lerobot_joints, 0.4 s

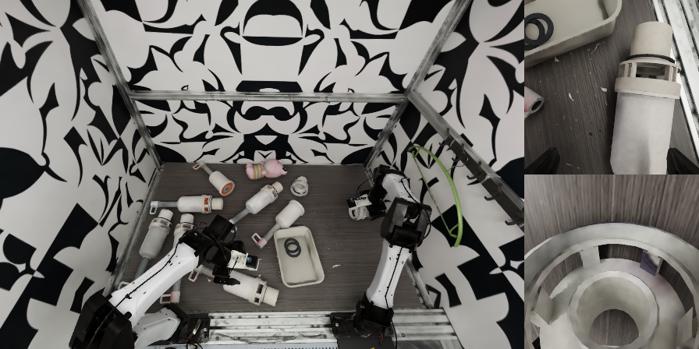R joints -19 132 112 -68 4 -112, 426 -468 43, 0 -8 -100, 100 5 -1, 80. L joints -34 70 49 -52 28 68, 159 104 120, -6 -53 -85, -97 25 -8, 83. Camera -91 66 900, 65 -5 -76, -3 -100 4
{"right_j1.pos": -18.6, "right_j2.pos": 132.0, "right_j3.pos": 111.8, "right_j4.pos": -68.1, "right_j5.pos": 3.9, "right_j6.pos": -112.5, "right_grip.pos": 91, "left_j1.pos": -33.6, "left_j2.pos": 70.2, "left_j3.pos": 49.0, "left_j4.pos": -51.8, "left_j5.pos": 27.9, "left_j6.pos": 68.4, "left_grip.pos": 94}

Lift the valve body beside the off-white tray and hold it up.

{"right_j1.pos": -18.5, "right_j2.pos": 132.3, "right_j3.pos": 109.5, "right_j4.pos": -64.9, "right_j5.pos": 5.3, "right_j6.pos": -112.9, "right_grip.pos": 91, "left_j1.pos": -33.5, "left_j2.pos": 82.5, "left_j3.pos": 62.3, "left_j4.pos": -49.8, "left_j5.pos": 27.7, "left_j6.pos": 52.0, "left_grip.pos": 94}
